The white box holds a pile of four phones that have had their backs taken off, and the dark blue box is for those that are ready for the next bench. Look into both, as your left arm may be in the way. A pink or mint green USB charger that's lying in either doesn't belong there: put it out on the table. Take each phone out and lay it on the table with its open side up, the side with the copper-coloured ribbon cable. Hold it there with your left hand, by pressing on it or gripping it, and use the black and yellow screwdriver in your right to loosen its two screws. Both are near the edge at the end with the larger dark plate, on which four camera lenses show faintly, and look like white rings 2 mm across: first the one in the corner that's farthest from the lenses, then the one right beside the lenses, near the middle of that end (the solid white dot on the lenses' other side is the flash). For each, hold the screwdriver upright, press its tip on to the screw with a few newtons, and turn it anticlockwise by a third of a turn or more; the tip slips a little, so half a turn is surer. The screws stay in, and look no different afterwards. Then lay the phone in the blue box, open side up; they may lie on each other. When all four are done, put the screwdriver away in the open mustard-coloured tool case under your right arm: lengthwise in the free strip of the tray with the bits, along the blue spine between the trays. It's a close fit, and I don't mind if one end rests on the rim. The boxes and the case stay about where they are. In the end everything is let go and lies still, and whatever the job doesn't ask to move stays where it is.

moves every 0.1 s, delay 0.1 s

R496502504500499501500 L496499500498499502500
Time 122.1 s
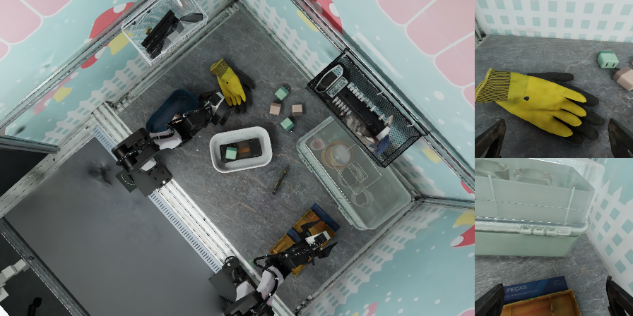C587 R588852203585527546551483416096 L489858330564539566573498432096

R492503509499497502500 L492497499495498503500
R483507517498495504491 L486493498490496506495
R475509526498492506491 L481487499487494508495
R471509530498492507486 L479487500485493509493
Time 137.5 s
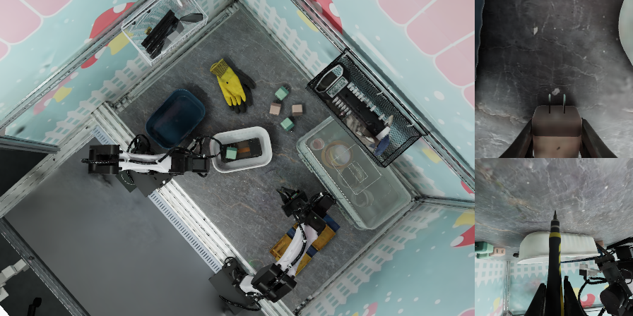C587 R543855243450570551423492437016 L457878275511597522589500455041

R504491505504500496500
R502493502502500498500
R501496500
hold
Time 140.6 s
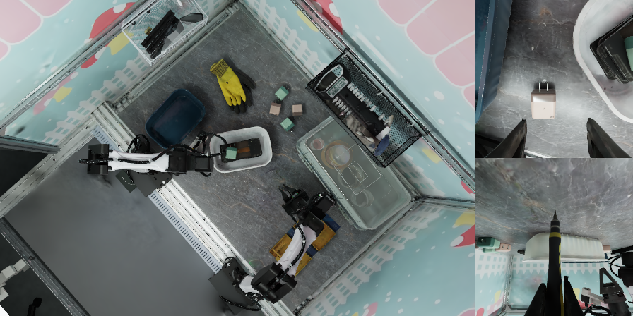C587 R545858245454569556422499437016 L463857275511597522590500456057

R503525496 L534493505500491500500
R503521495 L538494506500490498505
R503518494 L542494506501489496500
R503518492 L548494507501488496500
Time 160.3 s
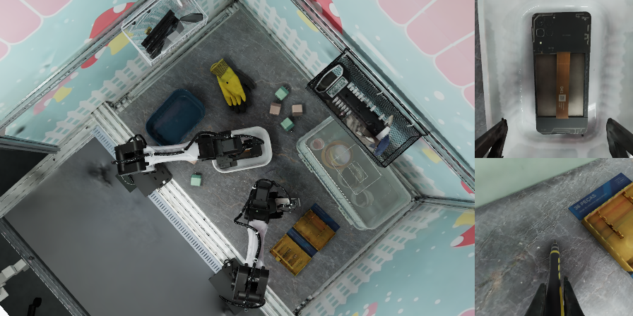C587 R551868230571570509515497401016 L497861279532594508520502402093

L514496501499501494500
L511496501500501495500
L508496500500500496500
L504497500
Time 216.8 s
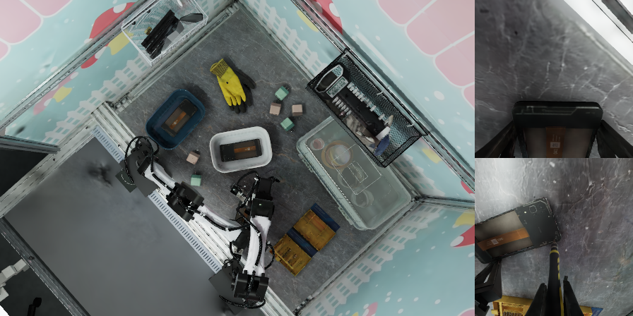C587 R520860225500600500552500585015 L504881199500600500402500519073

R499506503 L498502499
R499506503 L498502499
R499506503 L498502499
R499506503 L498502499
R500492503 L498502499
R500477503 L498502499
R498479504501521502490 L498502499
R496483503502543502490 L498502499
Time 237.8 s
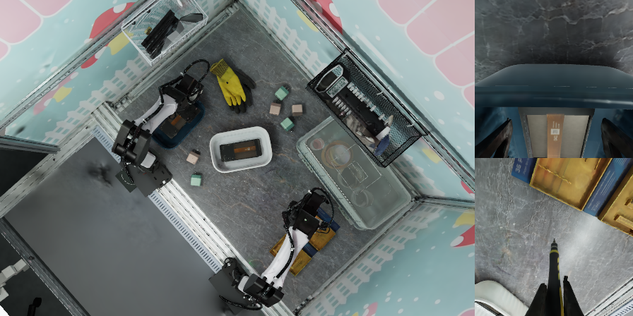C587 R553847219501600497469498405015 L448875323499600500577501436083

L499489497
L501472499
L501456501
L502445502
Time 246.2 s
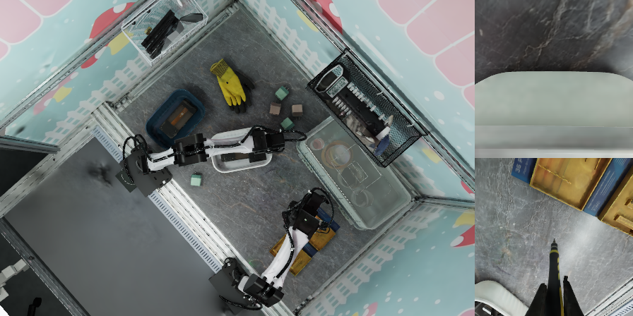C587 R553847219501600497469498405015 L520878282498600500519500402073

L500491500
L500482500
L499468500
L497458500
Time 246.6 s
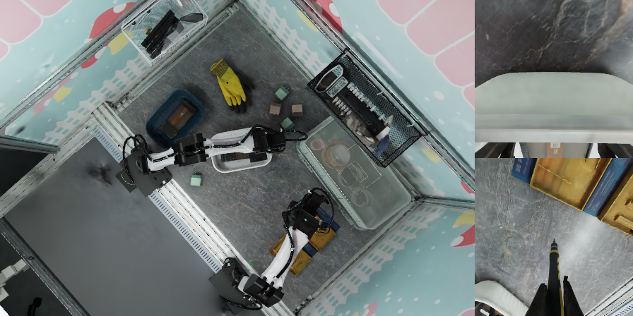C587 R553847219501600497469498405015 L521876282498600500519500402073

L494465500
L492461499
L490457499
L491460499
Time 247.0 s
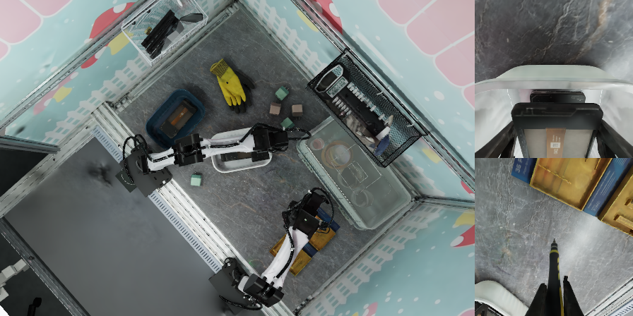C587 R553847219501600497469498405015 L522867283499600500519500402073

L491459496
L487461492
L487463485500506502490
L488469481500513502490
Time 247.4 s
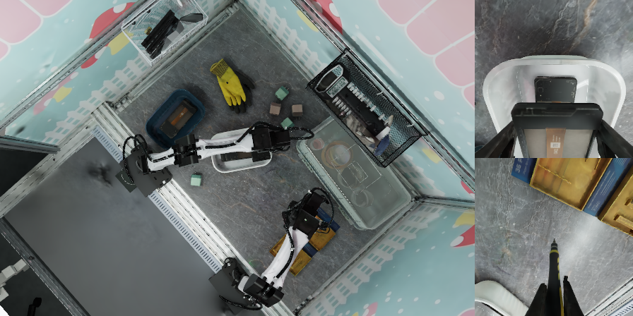C587 R553847219501600497469498405015 L523856282500600500518500402073

L484480473500520503490
L484481468500524502490
L486481464500527500490
L485480463500528499490
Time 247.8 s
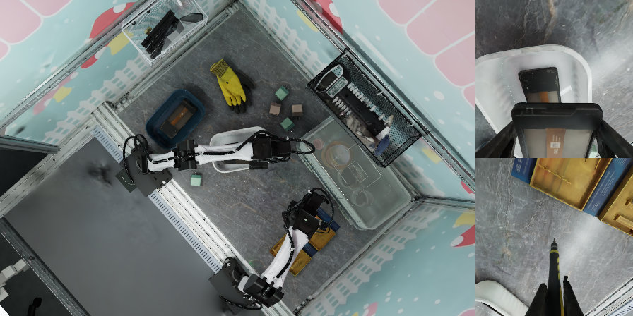C587 R553847219501600497469498405015 L521853272497600500500500400073

L484480461500528498490
L484481461500528498490
L486483464500528498490
L488485468500528498490
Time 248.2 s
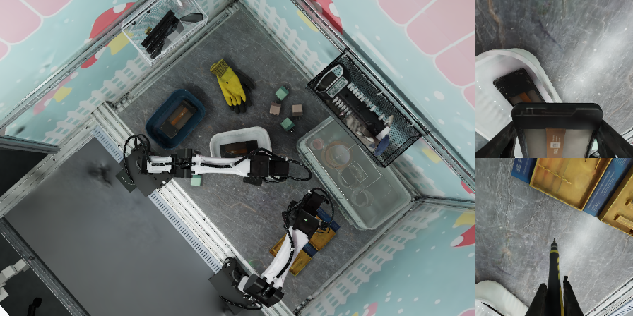C587 R553847219501600497469498405015 L518851257496600501471499404073

L488486471500528498490
L487487472500528498490
L487487470500529498490
L488486468500529497490
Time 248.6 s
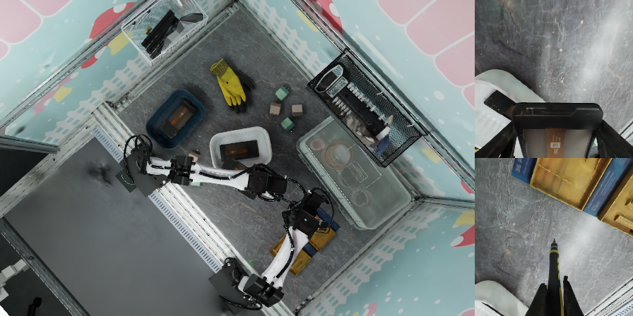C587 R553847219501600497469498405015 L515851245496600501445499417073

L489487468500529497490
L490487469500528497490
L491488470500528497490
L493489471500528497490
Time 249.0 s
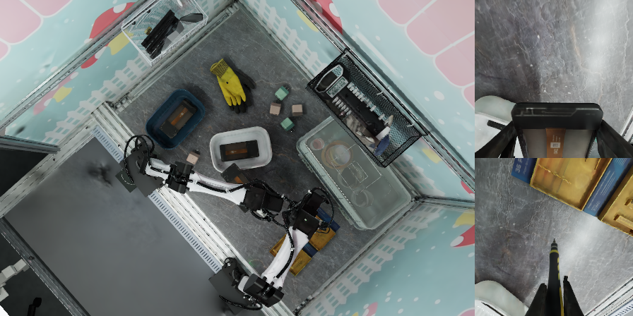C587 R553847219501600497469498405015 L512851233496600502423498436073

L494492470500528497490
L493496469501529498490
L492502467501529500490
L493506465502529500490
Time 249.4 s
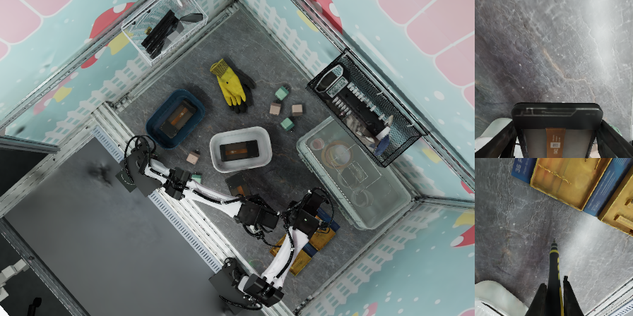C587 R553847219501600497469498405015 L509849221500600501408500461073

L493508466502528500490
L493508467502528500490
L493507469502528500490
L494507470502529500490
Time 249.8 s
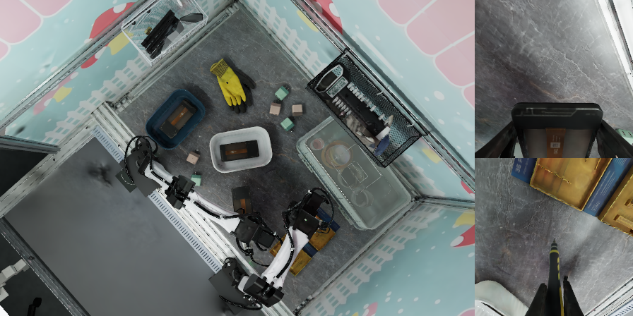C587 R553847219501600497469498405015 L507853208500600501401500489073

L494511477502525500490
L495514483502522500490
R493500503 L497524491502514500490
R486500505 L500534496502508499490
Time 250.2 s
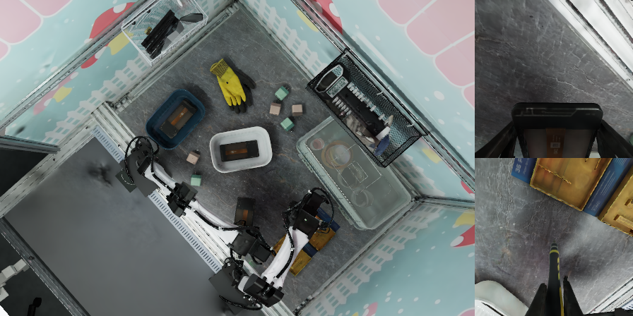C587 R553847219501600497469498405015 L504857198500600501401500514073

R473499509 L500544499502504500490
R465498512 L503545499500502498490
R472496509 L506529497499501496490
R471493510502503499490 L507522497498501495490
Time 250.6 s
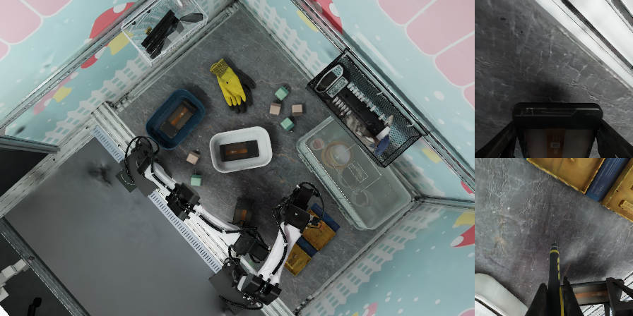C587 R544849223500600495472495404015 L502870198496600504402495518073

R470492510503503499490 L508515497498501495490
R463491512503503499490 L505518499499501497490
R472491508503503499490 L503512501
R472490508503504499490 L503513502498501498490
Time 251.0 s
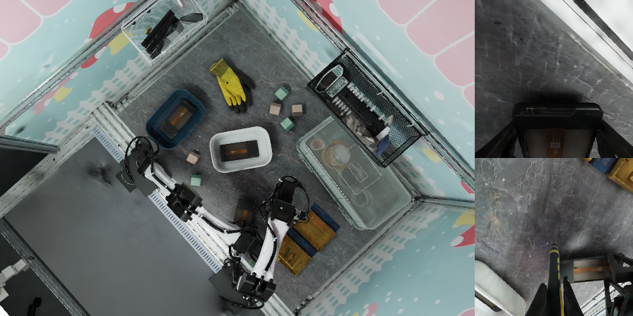C587 R533849227500600494474495404015 L503876197499600502402499518073

R470490509503504499490 L502516504498501500490
R472490509503504499490 L501514504
R472493509503503499490 L503507503
R479496508503504499490 L501504502
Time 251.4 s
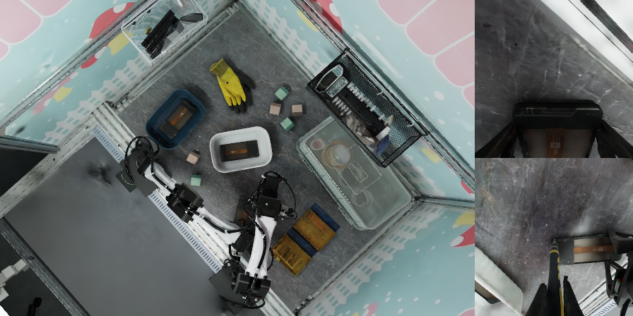C587 R523849229501600494473495404015 L503880197500600501402500519073

R487496507503504499490 L499504504
R492503506503503500490 L498504505
R497509504503503500490 L498504505
R498513502 L499503504
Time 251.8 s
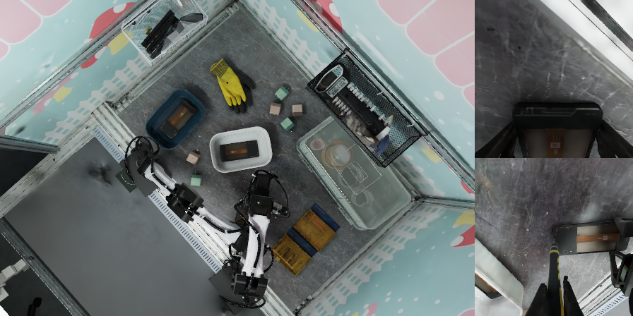C587 R518850231501600495472496404015 L504880197500600500402500520073

R497509502 L500501504
R498505504503501500490 L500501503
R499504505503501500490 L500500503
R499505503 L499500503
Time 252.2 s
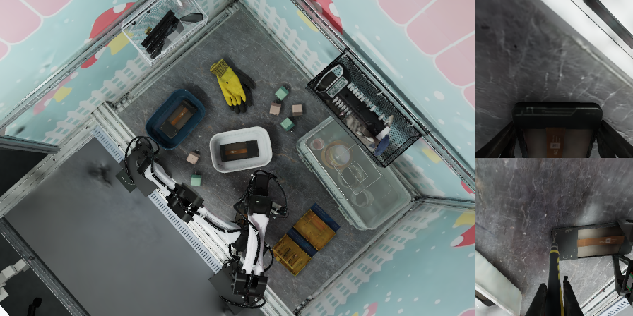C587 R518854231501600495471496404015 L504881197500600500402500520073

R499506502 L499500502
R499507502 L499500502
R499505502
R499503502 L498500500
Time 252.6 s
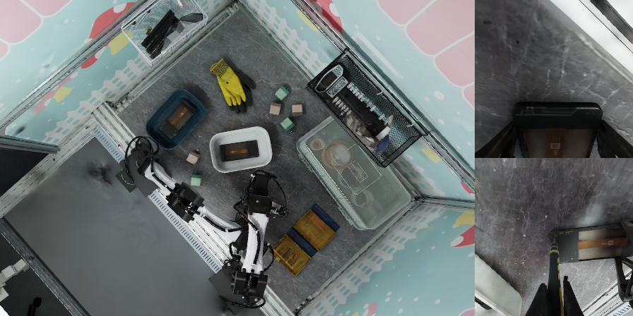C587 R518857231501600496470496405015 L504881198500600499402500519073

L498500500
L498500500
L498500500
L498500500
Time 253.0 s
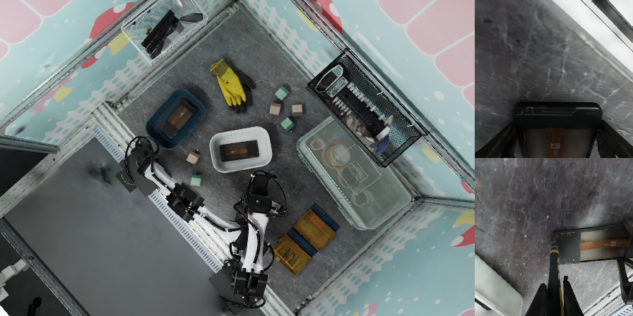C587 R518857231501600497470497405015 L504881198500600499402500519073

L498500500
L498500500
L498500500
L498500500
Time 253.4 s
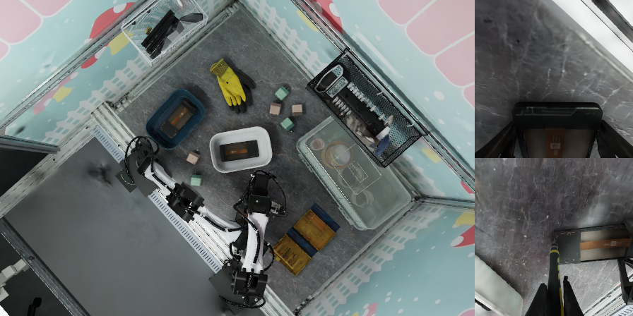C587 R518858231501600497470497405015 L504881198500600499402500519073

L498500500
L498500500
L498500500
hold
L499502501
L499504501
L499504501
L499504501
L499504501
L499504501
L499504501
L499504501
L499503501
L499503501
L499503501
L499503501
L499503501
L499503501
L499503501
R500501498 L499503501
R500503496 L499503501
R501503496 L499503501
R501503499 L499503501
R501503502 L499503501
R501504502 L499503501
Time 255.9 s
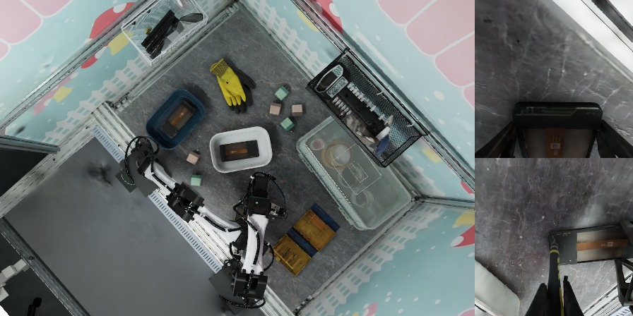C587 R517858230501600496470497405015 L504881198500600499402500519073

R501505501 L499503501
R501505501 L499503501
R501503502 L499503501
R501502502 L499503501
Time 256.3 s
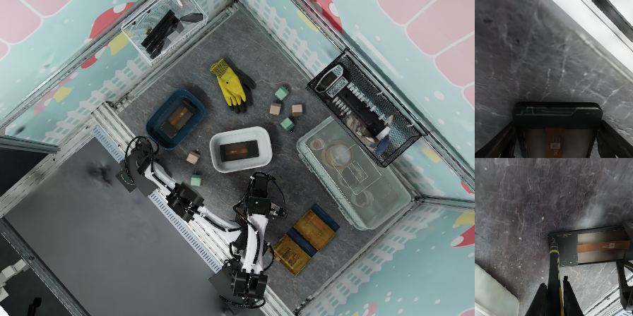C587 R517860230501600496470497405015 L504881198500600499402500519073

R501501502 L499503501
R501501501 L498503501
L499503501
L499503501
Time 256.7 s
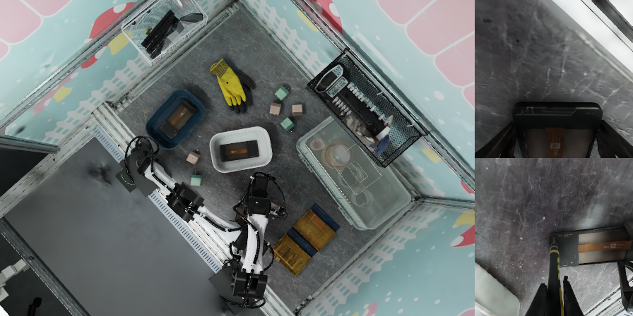C587 R517860230501600497470497405015 L504881198500600499402500519073

L499503501
L499503500
L499503500
L499503501
L499503501
L499503501
L499503501
R500503500 L499503501
R500505499 L499503501
R500506500 L499503500
R500506500 L499503500
R500506498500476500490 L499503501
R500506496500452500490 L499503501
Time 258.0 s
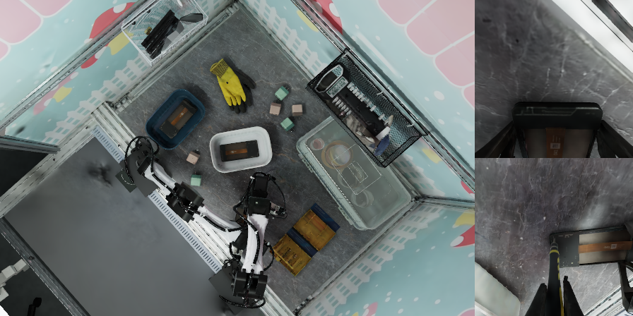C587 R517860230501600497472498404015 L504881198500600499402500519073

R500506495500433500490 L499503501
R501506495499422500490 L499503501
R502506495499417499490 L499503501
R503506495499415500490 L499503501
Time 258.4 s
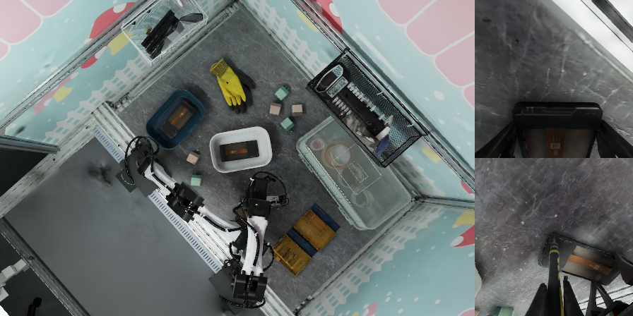C587 R516860229502600499529498404015 L504881198500600499402500519073

R505506496500414500490 L499503500
R506506497500413500490 L499503500
R506506499500413500490 L499503501
R507506500500413500490 L499503501
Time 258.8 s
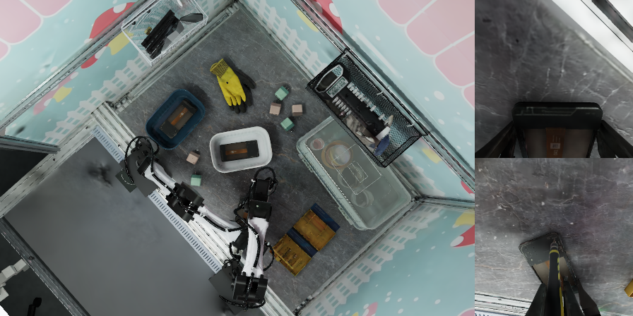C587 R516860226501600501590499456015 L504881198500600499402500519073

R507506501500413500490 L499503501
R507506502500413500490 L499503500
R506506504500413500490 L499503501
R505506506500412500490 L499503501
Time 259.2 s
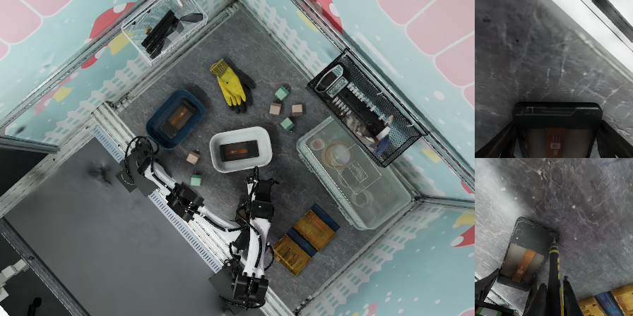C587 R518860225499600501593500536015 L504881198500600499402500519073

R504506506500436500490 L499503501
R503506505499460500490 L499503501
R502506504499479500490 L499503501
R502506504499489500490 L499503501
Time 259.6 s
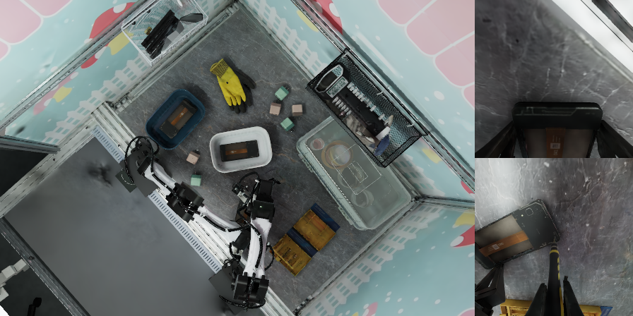C587 R520860225499600502558499582015 L504881198500600499402500519073

R502506503499494500490 L499503500
R502506503499497500490 L499503500
R501506503 L499503501
R501506503 L499503501
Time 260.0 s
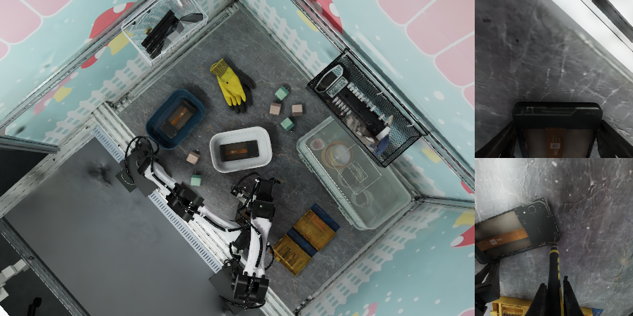C587 R520860225499600501551500586015 L504881198500600499402500519073

R501505502 L499503501
R501505501 L499503501
R501505501 L499503501
R501505501 L499503501
R501505501 L499503500
R500505501 L499503500
R501505501 L499503501
R501505501 L499503501
R501505501 L499503501
R501505501 L499503500
R500491501 L499503501
R501477501 L499503501
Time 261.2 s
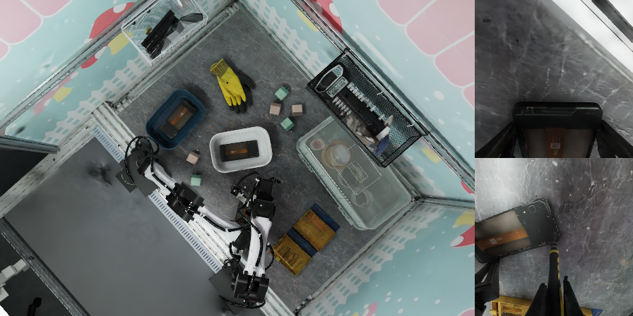C587 R520860225498600501551500586015 L504881198500600499402500519073

R499479501500523500490 L499503501
R498482500501544500490 L499503501
R489490495499562501490 L499503501
R480493495498571501490 L499503501
